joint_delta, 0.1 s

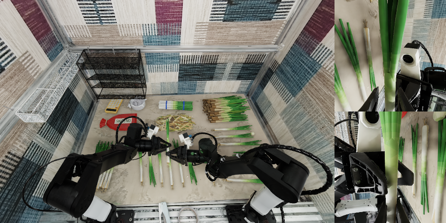R joints 42 98 29 56 -37 81, 238 39 123, 19 96 -19, -2 -18 -98, 13. L joints -21 91 39 13 57 -53, 281 47 119, 8 -93 -35, 0 -35 94, 28. Camera -45 51 798, 63 -1 -78, -4 -100 -1

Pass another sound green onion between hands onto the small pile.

R500500500499500500497 L499498505512480487501
